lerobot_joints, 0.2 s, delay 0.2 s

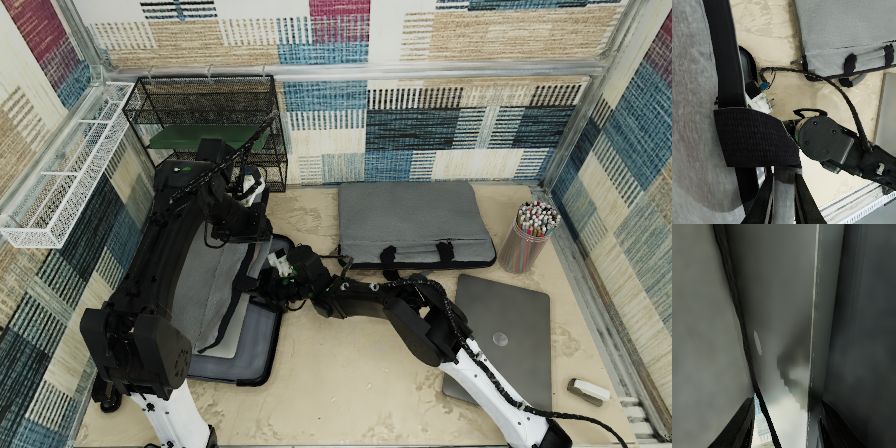R joints 50 150 107 22 -34 80, 365 264 46, 8 95 -29, -7 -28 -96, 44. L joints -8 102 110 -79 19 -1, 376 197 245, 25 -36 -90, -21 -93 31, 16. Camera -124 40 876, 64 1 -77, -1 -100 -3
{"right_j1.pos": 49.6, "right_j2.pos": 149.7, "right_j3.pos": 107.0, "right_j4.pos": 22.4, "right_j5.pos": -34.2, "right_j6.pos": 79.6, "right_grip.pos": 47, "left_j1.pos": -7.9, "left_j2.pos": 102.2, "left_j3.pos": 110.4, "left_j4.pos": -79.3, "left_j5.pos": 18.8, "left_j6.pos": -0.7, "left_grip.pos": 17}

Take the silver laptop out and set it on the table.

{"right_j1.pos": 51.3, "right_j2.pos": 152.8, "right_j3.pos": 110.1, "right_j4.pos": 27.2, "right_j5.pos": -33.0, "right_j6.pos": 82.2, "right_grip.pos": 42, "left_j1.pos": -10.1, "left_j2.pos": 102.5, "left_j3.pos": 108.5, "left_j4.pos": -79.4, "left_j5.pos": 18.7, "left_j6.pos": -2.1, "left_grip.pos": 0}
